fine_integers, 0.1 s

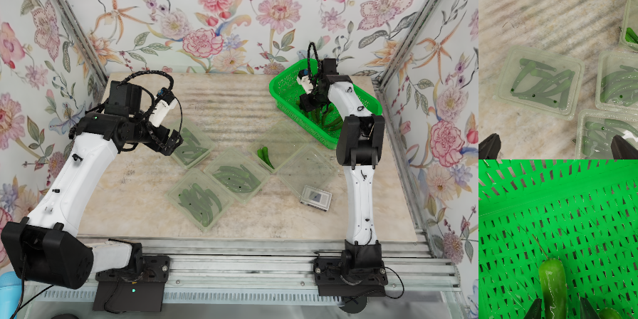R 604 -239 26, 42 22 -88, 45 -89 -1, 32. L 318 211 230, 51 -33 -80, -55 -84 -1, 90. Camera -148 13 885, 51 0 -86, 1 -100 1
60421,-23919,2592,-28594,-6767,-7160,3151,31753,21127,22970,27031,-8051,9125,8962

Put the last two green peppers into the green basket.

60901,-23852,6537,-28484,-6827,-8128,3276,31751,21124,22974,27026,-8061,9124,8992
